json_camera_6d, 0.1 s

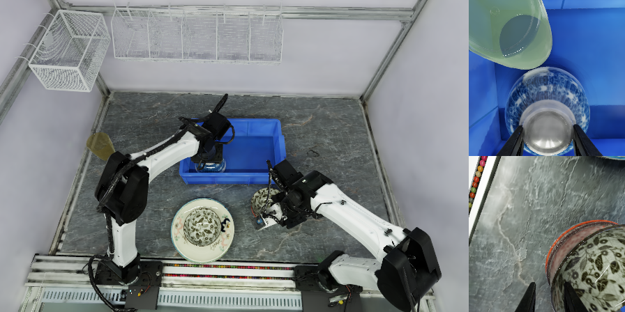R 141 190 849, -17 49 85, -44 -81 38, 28. L -89 5 970, 0 21 98, 100 2 0, 46. Camera 930, 1 -50 -86
{"right": {"position": [0.141, 0.190, 0.849], "rotation": [-0.883, 0.306, -0.357, -0.437, -0.815, 0.381], "gripper": 0.028}, "left": {"position": [-0.089, 0.005, 0.970], "rotation": [0.025, -0.977, 0.212, 1.000, 0.025, -0.003], "gripper": 0.046}}

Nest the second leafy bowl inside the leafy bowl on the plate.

{"right": {"position": [0.137, 0.190, 0.853], "rotation": [-0.882, 0.303, -0.360, -0.433, -0.824, 0.366], "gripper": 0.029}, "left": {"position": [-0.091, 0.017, 0.984], "rotation": [0.022, -0.972, 0.235, 1.000, 0.019, -0.016], "gripper": 0.000}}
